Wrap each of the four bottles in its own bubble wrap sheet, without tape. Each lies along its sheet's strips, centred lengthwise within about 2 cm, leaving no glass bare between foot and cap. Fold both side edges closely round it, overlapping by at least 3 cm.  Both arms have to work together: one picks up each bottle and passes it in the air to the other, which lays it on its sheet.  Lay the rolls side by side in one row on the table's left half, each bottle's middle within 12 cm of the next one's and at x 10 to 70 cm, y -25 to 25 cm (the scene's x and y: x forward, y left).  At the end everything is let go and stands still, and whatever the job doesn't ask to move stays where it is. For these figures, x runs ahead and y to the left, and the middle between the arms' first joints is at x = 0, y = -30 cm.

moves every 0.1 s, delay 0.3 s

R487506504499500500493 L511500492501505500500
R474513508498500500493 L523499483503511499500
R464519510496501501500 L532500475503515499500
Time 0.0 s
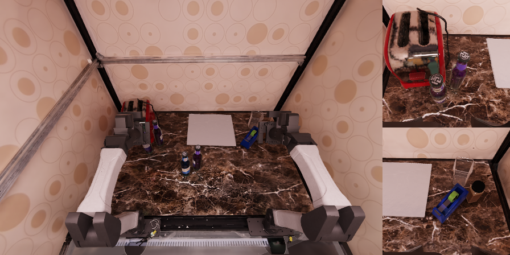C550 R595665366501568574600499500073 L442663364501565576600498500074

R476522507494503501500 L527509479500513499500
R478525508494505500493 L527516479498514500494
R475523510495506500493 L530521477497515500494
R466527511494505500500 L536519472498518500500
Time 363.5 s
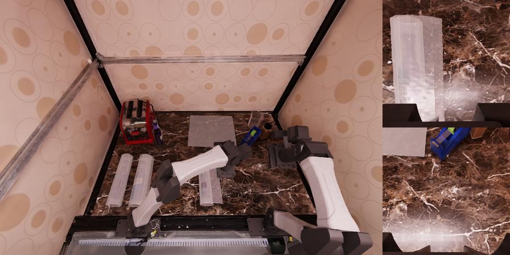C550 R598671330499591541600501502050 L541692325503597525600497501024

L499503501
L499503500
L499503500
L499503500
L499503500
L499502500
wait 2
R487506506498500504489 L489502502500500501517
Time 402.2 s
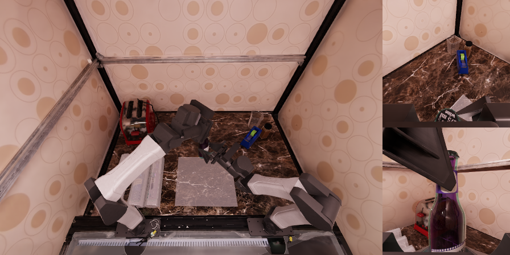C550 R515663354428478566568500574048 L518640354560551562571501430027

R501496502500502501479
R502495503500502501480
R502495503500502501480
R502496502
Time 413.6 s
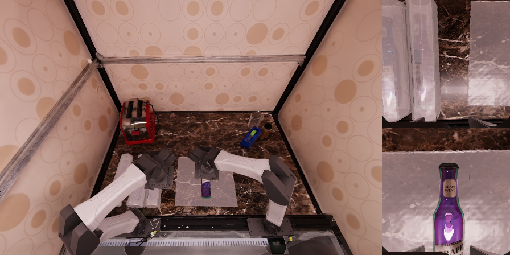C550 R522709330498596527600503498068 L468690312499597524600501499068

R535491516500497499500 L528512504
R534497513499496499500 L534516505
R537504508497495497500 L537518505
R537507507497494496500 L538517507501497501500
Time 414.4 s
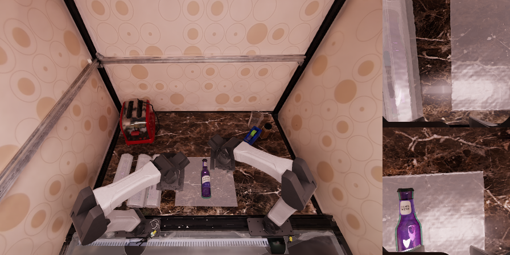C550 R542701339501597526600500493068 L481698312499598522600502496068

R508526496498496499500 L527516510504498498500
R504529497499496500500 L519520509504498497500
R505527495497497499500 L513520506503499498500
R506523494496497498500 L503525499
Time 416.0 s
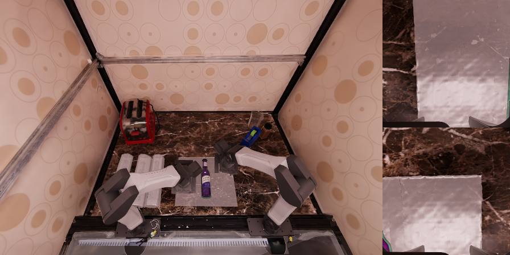C550 R548716341500596527600501496068 L494717315502597524600498498068

R503509496497498498500 L503506500
R502505498 L501505500
R501503499 L501504500
R501502499 L501504500
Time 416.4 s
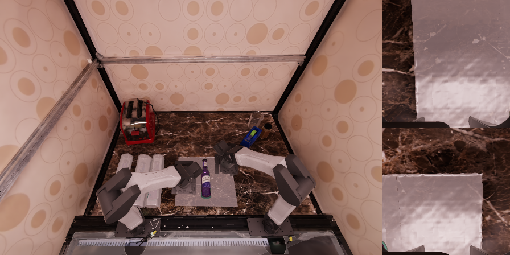C550 R549718340500597525600500497068 L494719315502597524600499498068

R501502499 L501504500
R501502499 L501503500
R501502499 L501504500
R501502499 L501503500
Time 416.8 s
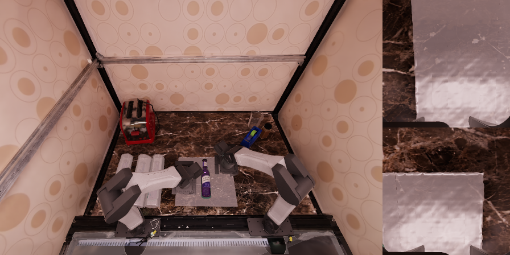C550 R549718340500597525600500498068 L494719315501597525600500497068

R501502499 L501503500
R501502499 L501504500
R501502499 L501504500
R501502499 L501504500
R500503500 L500504499
R500504501 L499504499
R498504500 L500504499499499500496
R497504500 L502504499
R496504500500500500489 L503504499499499500489
R495504501500500500489 L504504499499499500493
R493504501500501500481 L506504499499499500482
R492504501500501499490 L508505499499499500488
R490504501500501499479 L510504499498499500479
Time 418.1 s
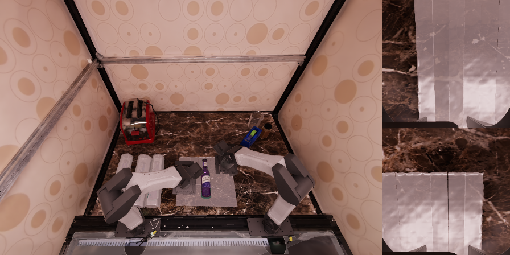C550 R549718340500597524600501498057 L494719315501597526600500498057

R490504500500501499490 L506505498498499501491
R489503500500502499479 L508505498498500501479
R492503500500502498490 L504505498498500503490
R490503500500502498479 L506505498498500502479
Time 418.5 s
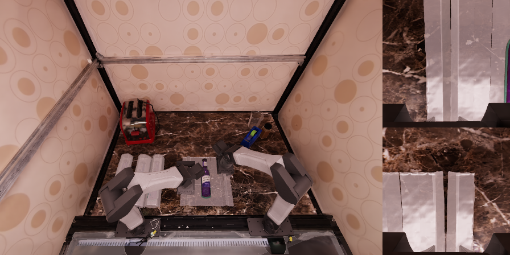C550 R546718341499597524600501499030 L497719316502596526600498498030

R493504500501503497491 L502505498498500503491
R495504500501503497500 L500505497498500503500
R496504500501503498500 L500505498498500503500
R496504500501503499500 L500506498498500502500
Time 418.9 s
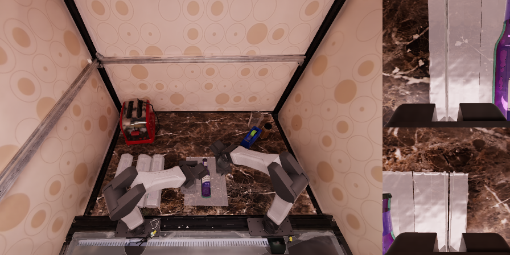C550 R543718341498597523600502500003 L500719316504596526600497498003

R496504500501503499497 L500506497498500502497
R496504500501503499497 L500506497498500502497
R496504500501503499497 L500505498
R496504500501503499497 L500505497
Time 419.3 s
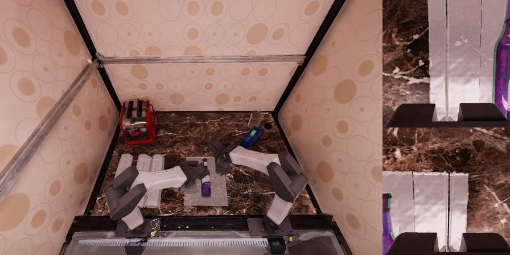C550 R543718341500597524600500500003 L500719316503596527600498498003

R496504500501503499497 L500505497
R496504500501503499497 L500505497
R496504500501503499497 L500505497
R496504500501503499497 L500506498
R496504500500503499497 L500506497
R496504500500503499497 L500505497498500502497
R496504500501503499497 L500505497498500502497
R496504500501503499497 L500505498
R496504500501503499497 L500505498
R496504500501503499497 L499499498498500496497
R496504500501503499497 L498492498498500491497
R497495499501503499497 L497486497497500485497
R498486499501503500497 L497479496497501482497
R496477500501503500497 L499475496497502478497
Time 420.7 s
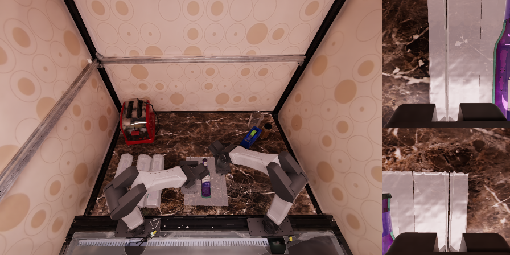C550 R543718341500597524600500500003 L500719316504596527600497498003

R494470502502502501497 L501476496498503476497
R487465506504502502497 L501478497498502476497
R483462507505501503497 L502479497498502476497
R477463507506501503498 L505478497499502476497
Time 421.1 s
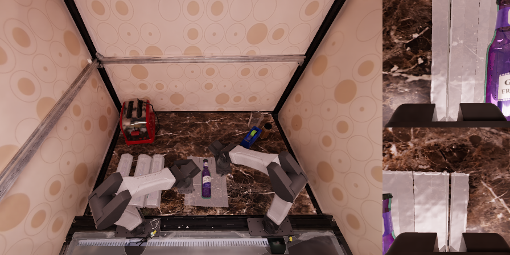C550 R544717339503598521600498499003 L501714315523594526597477499003

R472466507506501504498 L507478497499502476497
R468471507506501504498 L505482498499501483497
R466476506505501504498 L503486498499501490497
R465479505505502503498 L502490499499501494497
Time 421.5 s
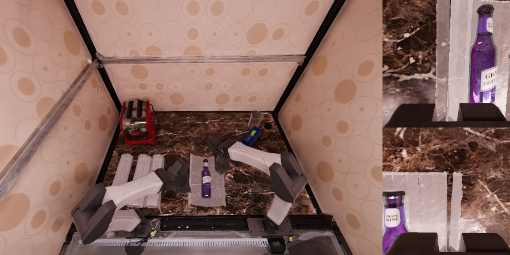C550 R542709339504598520600496499003 L502710315546585525588453499003

R466481505505502503498 L501491500500500496497
R468483506505502503498 L500492500500500496497
R471485506505502503498 L500492501500500497497
R472486505505502504498 L500493501
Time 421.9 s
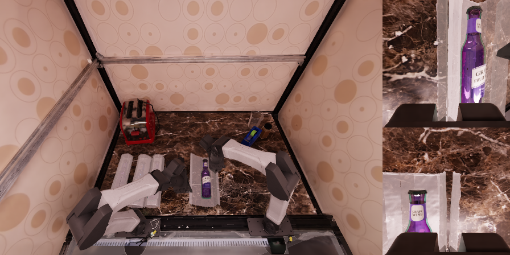C550 R534706340504598520600496499003 L503708315553581524584445499003

R473487505505502504498 L499495501
R479486505505502504498 L499497501
R484486505505502503498 L499498501
R486485505505502504514
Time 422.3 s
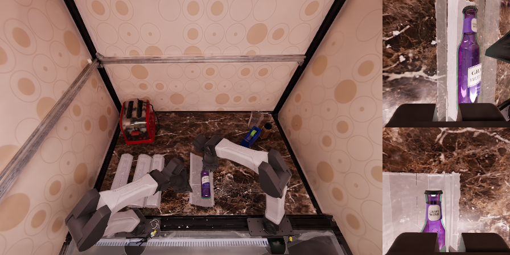C550 R527706340504598520600496500003 L503707314555580523582443499003

R484484505505502504509
R482484505505502504518
R481484504505502504506
R483484504505503504516
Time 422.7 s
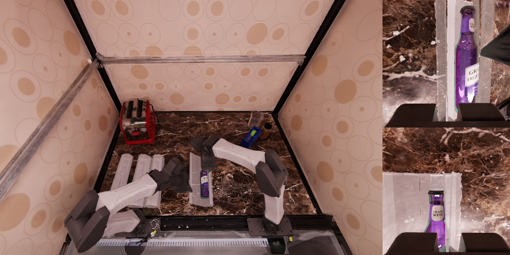C550 R525706340505598520600495500009 L503706314556580523582443499003

R483484504505503504509
R479484505505503504505 L501499502
R475485505505502504500 L501499502
R471485505505502504500 L497501502501500498497
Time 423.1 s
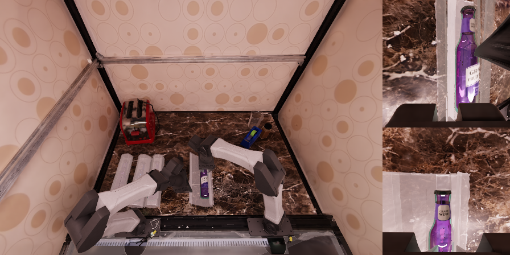C550 R522705340504598520600496500030 L503706314556580523582443499003

R470485505505503504500 L493504502
R470485505505503504500 L490507501501500497497
R472485504505503504500 L488511499501500497497
R472481504505503504500 L489513498500501497497
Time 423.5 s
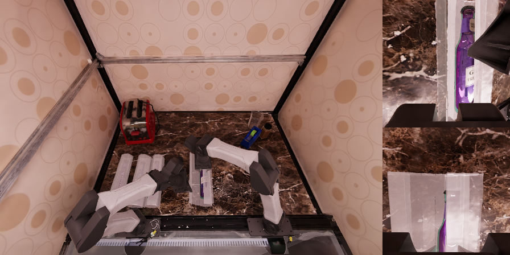C550 R517705340504598520600495501031 L503706315556579523582442500003

R473478504505503504500 L491514498500501497497
R476471505505503504500 L492515497500502497497
R480467505505503504500 L493514497500502497497
R483468505506503505500 L495511496
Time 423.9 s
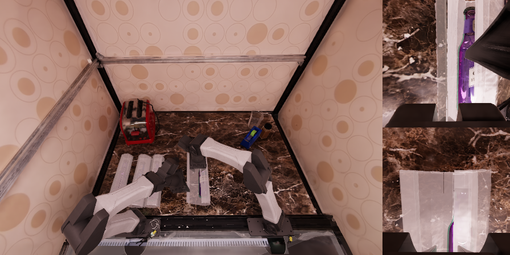C550 R511704340505598520600495501031 L500708315558577525580440500003

R488471505506503505490 L496509496
R492474503505503504490 L497507497
R494476503505503504500 L497507497
R494477504505503504500 L498506496
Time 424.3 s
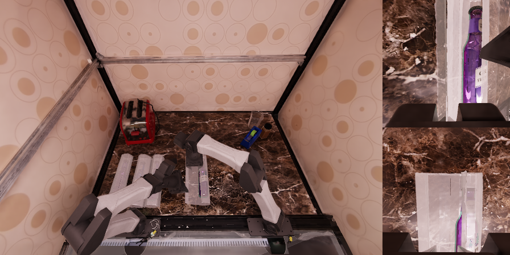C550 R507699341504598520600495500027 L498711315561575525578437500003

R496477503505502503500 L498507496
R495476504505502504500 L498506497
R495476505506502504500 L499504497
R495478505505502504500 L499503497
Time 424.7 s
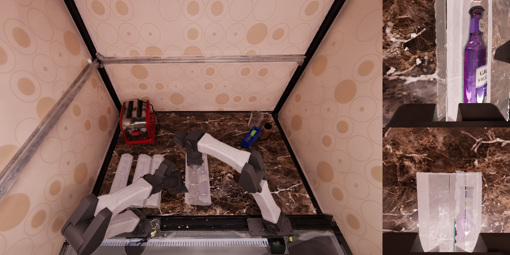C550 R508695340505598520600495500022 L498711315561575525577437500003

R495480505505502504500 L500502497
R495483505505502504500 L500502498
R496485504505502503500 L500501498
R496485504505502503500 L500501498
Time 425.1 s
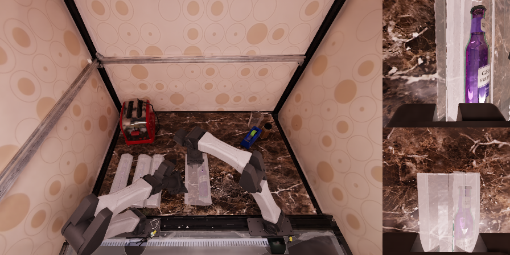C550 R508693340504598520600496500022 L497712315561575525577437500003

R496485504505502503500 L500501498
R496486504504502503500
R497489502503502503500
R498492500502501502500
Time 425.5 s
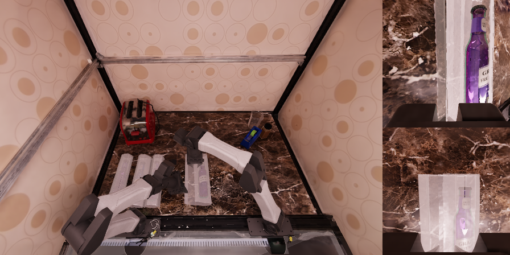C550 R508692341504598521600496500022 L497712315561575525578437499003

R499494499
R499494499
R499494499
R499495499
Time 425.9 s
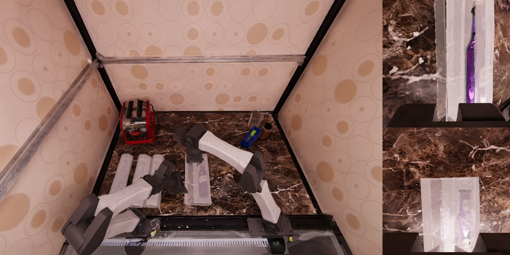C550 R507691342503597523600497498022 L497712315561575525578437499003

R499495499
R499495499
R500496500
hold
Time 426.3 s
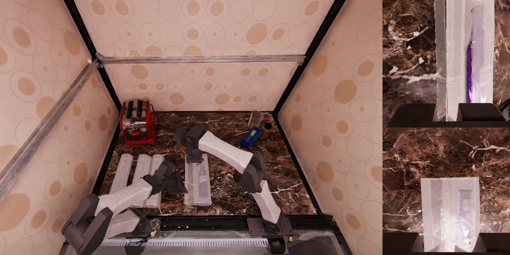C550 R507690342503597523600497498022 L497712315561575525578437499003

hold
hold
hold
R515503500500500500484
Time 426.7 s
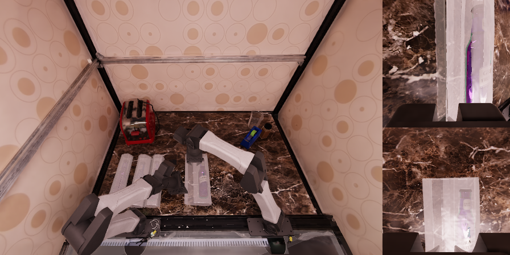C550 R507689341502597524600498498022 L497712315561575524578437499003

R529506500500500500484
R534507497
R524517500498500497500
R510531500498499497500
R501541498497499496500
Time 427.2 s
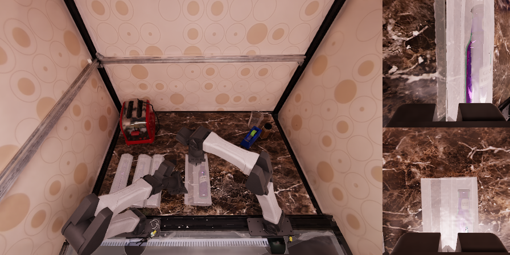C550 R510689341500597526600501498000 L497712315561575524578437499003

R498543496496499495500
R494540497496499495500
R491542495495499494500
R494547494494499493500
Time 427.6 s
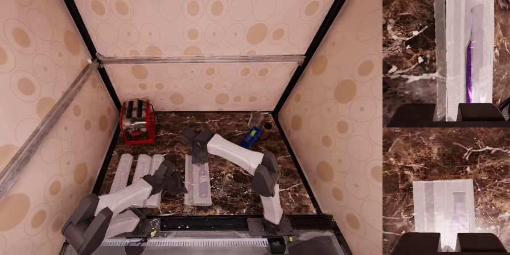C550 R511693342498596528600503497000 L497712315561575524578437499003

R496546495495500494500
R502543495495501494500
R508543493495501493500
R512543492495500493500
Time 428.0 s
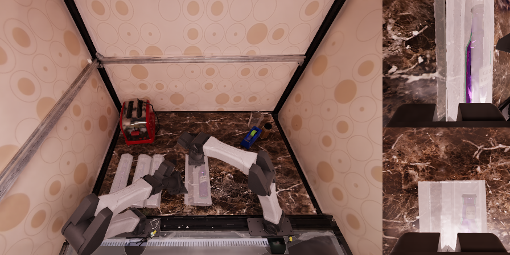C550 R507699343497596528600504498000 L497712315562575524577437499003

R515541492495500493500
R517535493495500493500
R517528495495500494500
R514522496496500495500
